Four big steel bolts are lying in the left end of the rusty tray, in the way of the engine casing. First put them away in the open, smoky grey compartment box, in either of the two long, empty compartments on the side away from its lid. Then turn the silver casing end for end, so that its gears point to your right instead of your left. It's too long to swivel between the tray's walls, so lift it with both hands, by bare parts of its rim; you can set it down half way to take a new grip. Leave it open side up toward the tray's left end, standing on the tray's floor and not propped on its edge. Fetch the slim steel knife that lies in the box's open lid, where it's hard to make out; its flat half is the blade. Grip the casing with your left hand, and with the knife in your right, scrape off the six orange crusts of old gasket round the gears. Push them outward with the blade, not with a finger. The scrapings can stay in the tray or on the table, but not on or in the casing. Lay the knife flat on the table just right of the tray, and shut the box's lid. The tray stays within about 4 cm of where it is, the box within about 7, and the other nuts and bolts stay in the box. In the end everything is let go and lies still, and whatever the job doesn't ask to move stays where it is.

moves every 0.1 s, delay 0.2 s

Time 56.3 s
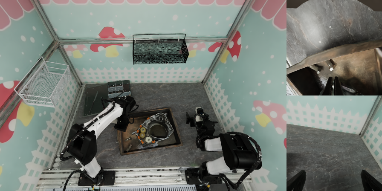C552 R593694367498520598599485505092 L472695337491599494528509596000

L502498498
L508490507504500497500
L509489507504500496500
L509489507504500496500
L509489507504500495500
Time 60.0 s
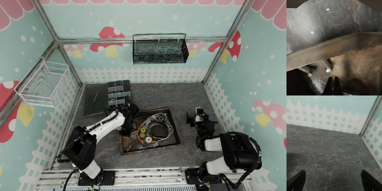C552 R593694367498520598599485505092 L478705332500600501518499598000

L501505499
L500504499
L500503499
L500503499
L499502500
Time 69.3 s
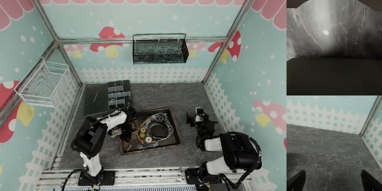C552 R593694367498520598599485505092 L478718324505596474503526597023

L517417493508510499490
L510441491505508500490
L503464491502504500490
L499480493
L502483496501500497490
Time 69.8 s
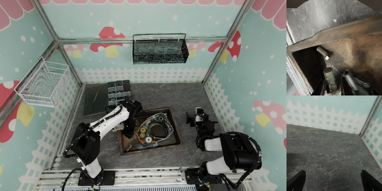C552 R593694367498520598599485505092 L483697324501598480512520597023

L505484499502500495490
L507484500502500494490
L507485501502500494490
L507488501502500495490
L505493500501500497490
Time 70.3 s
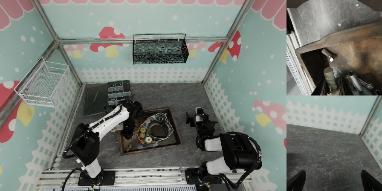C552 R593694367498520598599485505092 L482694322499598479513521597023

L503498499
hold
hold
hold
L501501501500500500486
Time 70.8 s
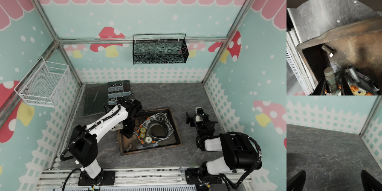C552 R593694367498520598599485505092 L482692322501598480513520597019

L501501501500500500486
L499500516503505501486
L498500531507511502490
L497501535507513503490
L492506540508515506490
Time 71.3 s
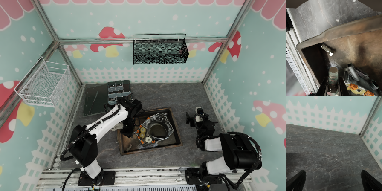C552 R593694367498520598599485505092 L483691324502598482515518597014

L490508543508517508490
L491507540508516508490
L491506544509517508490
L490506546510518508490
L491506543509517507490
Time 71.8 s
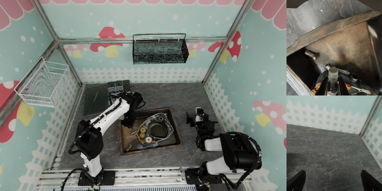C552 R593694367498520598599485505092 L483690338497600492531509595014

L491506546510517508490
L491506549511519508490
L493506546511517507490
L492507549512517507490
L492506552512518508490
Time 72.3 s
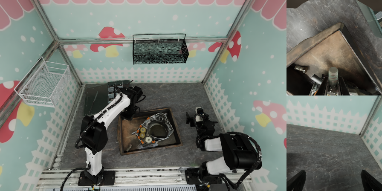C552 R593694367498520598599485505092 L480689352492600503550502587014

L494506549511516507490
L493505552512517508490
L493505553513518508490
L493504550512516507490
L494504554513517507490
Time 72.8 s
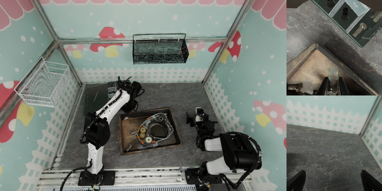C552 R593694367498520598599485505092 L478690366489598514566496575014

L494503556514518507490
L495503552514516507490
L494503555514517507490
L495501559515518507490
L496501556515516507490
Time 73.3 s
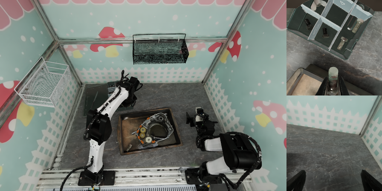C552 R593694367498520598599485505092 L476690380489596526580493560014

L495501557516516507490
L495500559516517507490
L497499555515515506490
L497501556517517506490
L498503554518520506490
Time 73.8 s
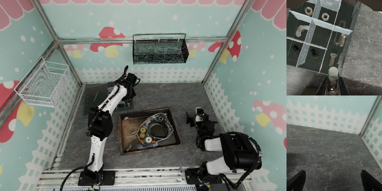C552 R593694367498520598599485505092 L474690396491592538591492541014

L499517550513516505490
L500533544506511505490
L501542537501506505490
L502540528500504504490
L500531518500502503490
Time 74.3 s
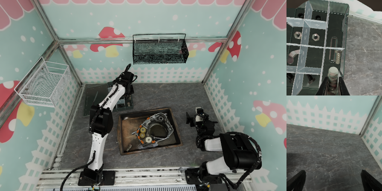C552 R593694367498520598599485505092 L472698410493589546597495523014

L499522513501501502490
L499516513
L498516513502500501490
L498517513
L498519512502500501490
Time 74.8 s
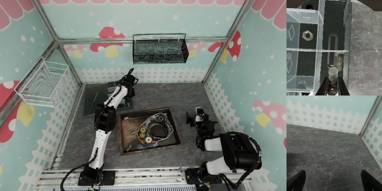C552 R593694367498520598599485505092 L473706410492591541598499521014

L498518512
L498516512502499501490
L497517512
L497519512502499501490
L497515512
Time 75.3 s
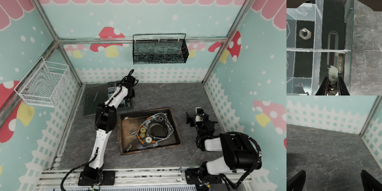C552 R593694367498520598599485505092 L473711410492592539598500520014

L497511512503499501490
L498509512504499501490
L498508513504499501490
L498507513504499500490
L498507513504499501490
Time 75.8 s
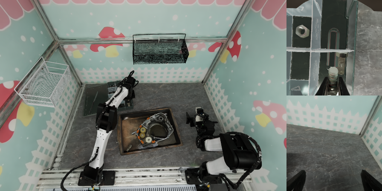C552 R593694367498520598599485505092 L473713410492592537598501520014

L498505512504499500490
L499501511504499500490
L499496508504499500490
L499495506503500501490
L499497503
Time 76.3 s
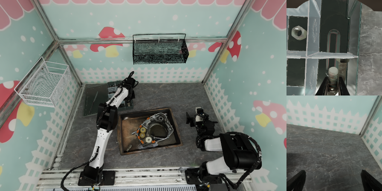C552 R593694367498520598599485505092 L472716412492592538598500521014

L499498500
hold
hold
hold
hold
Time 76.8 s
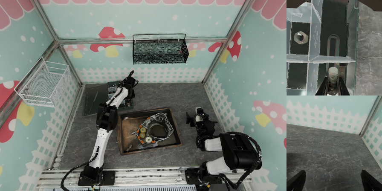C552 R593694367498520598599485505092 L472715413491591541598501521014

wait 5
L500501499500500500515
L500501499500500500515
L500500499500500500513
hold
L500498500
L500498500
L501475501505500498500
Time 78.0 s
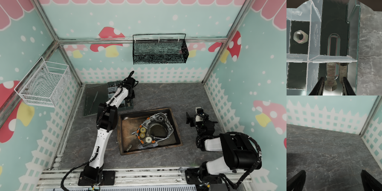C552 R593694367498520598599485505092 L472715413491591540598501521028

L501452502509500497500
L502436490510500496500
L503426481512500495500
L503442468508501497500
L507463463503501498500
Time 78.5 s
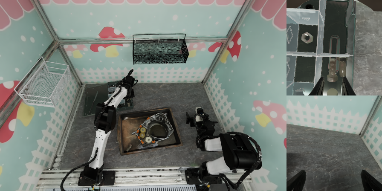C552 R593694367498520598599485505092 L471704410492589545598499521028

L509484461499501499500
L508496459497501500500
L505498456496501500500
L505492458498500500500
L505487460499500499500
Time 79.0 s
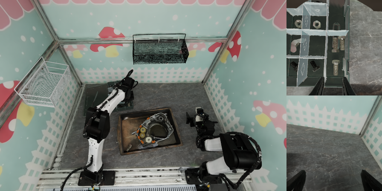C552 R593694367498520598599485505092 L473697394493590543598499518028

L505487459499500500500
L504491458498500500500
L503494455496499500500
L502496453495499501500
L501497452494499501500
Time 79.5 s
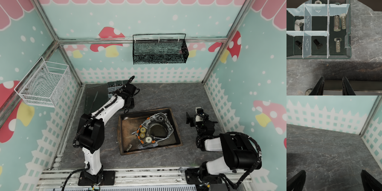C552 R593694367498520598599485505092 L475694377493591540599501515028

L501497451494499502500
L500498450494499502500
L499499450494499502500
L498499449493499502500
L498499450493499503500
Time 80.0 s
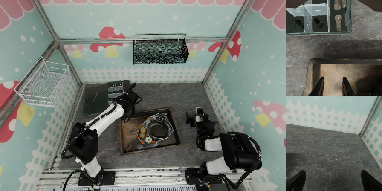C552 R593694367498520598599485505092 L477693359493593536599503513028

L498500450492499503500
L497501449492498504500
L495502447492498504500
L494502447492498504500
L494502447492498504500
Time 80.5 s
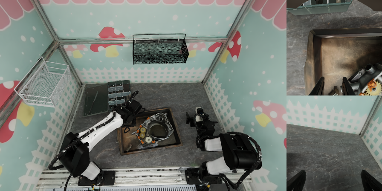C552 R593694367498520598599485505092 L479692342493595531599504509028

L494503448492497504500
L494504451491497505500
L492504463492497505500
L492509470493497505500
L492514474493497504500
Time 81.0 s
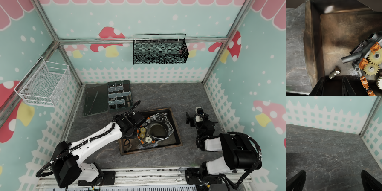C552 R593694367498520598599485505092 L481692324492596526600506506028

L494516474493498504500
L495514478494498503500
L497511481495498502500
L498509484495498501500
L499508485495498501500
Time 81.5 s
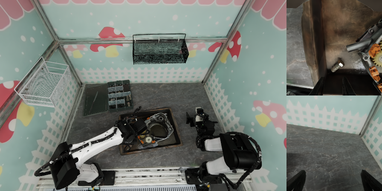C552 R593694367498520598599485505092 L480696317489597522599510507028

L499508486495498501500
L499508485495498501500
L498508485495498502500
L497506488495498502500
L497504490496499501500
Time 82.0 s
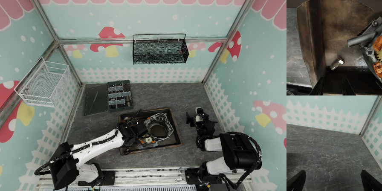C552 R593694367498520598599485505092 L481699314489597521599510507028

L496503492496499501500
L496503492496499502500
L497503492496499502500
L496503492496499502500
L497502493496499502500
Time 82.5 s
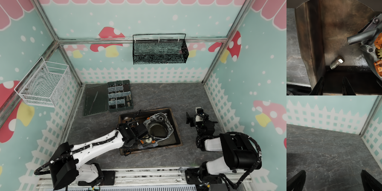C552 R593694367498520598599485505092 L481699313489597521599509507028

L497502494497499502500
L497502495497499502500
L498502497
L498501499
hold
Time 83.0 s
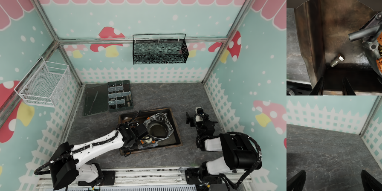C552 R593694367498520598599485505092 L481699311489598518599510508028

hold
hold
hold
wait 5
L501514501501501500516
L501528501501501500516
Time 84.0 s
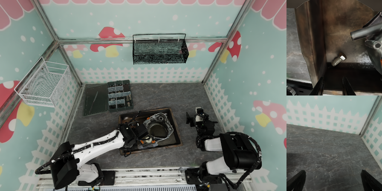C552 R593694367498520598599485505092 L481700311488598517599511508028

L500530501501501500508
L500531502
L504526504502500498500
L504526504502500498500
L503524503
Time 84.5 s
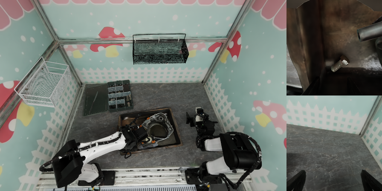C552 R593694367498520598599485505092 L480709311487598516599512508044

L502520503
L501517502
L499516500
L497514498
L495515496
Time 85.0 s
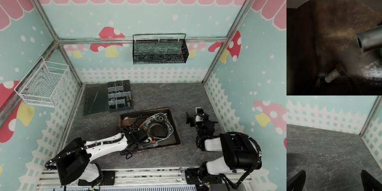C552 R593694367498520598599485505092 L482714312489598518599510508043

L494516495
L494518494498501502500
L493517493497501502500
L492515491496502503500
L491514490496502503500
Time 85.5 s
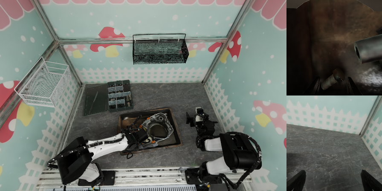C552 R593694367498520598599485505092 L483716314490597521599508510043

L491513489496502504500
L491512489495502504500
L491512489495502504500
L491512489495502504500
L491512489495502504500
